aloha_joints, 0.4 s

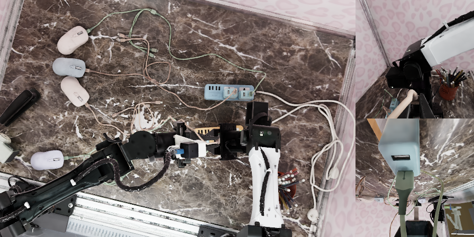R joints 8 107 82 -72 -43 80, 302 -147 134, -19 66 -72, -97 -26 2, 26. L joints -49 99 81 10 24 10, 307 -146 339, 29 -95 -13, -95 -28 -11, 14. Camera 305 -52 1169, 4 0 -100, 24 -97 1
[-0.849, 1.722, 1.412, 0.181, 0.427, 0.176, 0.15, 0.133, 1.868, 1.436, -1.261, -0.747, 1.403, 0.28]

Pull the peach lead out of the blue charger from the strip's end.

[-0.849, 1.726, 1.393, 0.190, 0.434, 0.180, 0.00, 0.131, 1.889, 1.437, -1.231, -0.718, 1.401, 0.00]
